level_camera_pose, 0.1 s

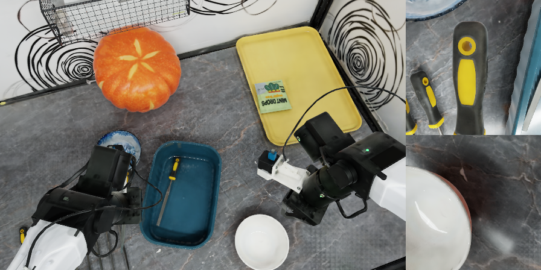R 177 633 134, -29 95 -11, 58 26 77, 26. L -168 649 145, -1 96 27, 100 0 4, 5. Camera 754, 0 90 43, 100 0 0
R544658284471595489558526577026 L458662286499596527600500504005

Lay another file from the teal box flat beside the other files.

L447662283496595531599501510000
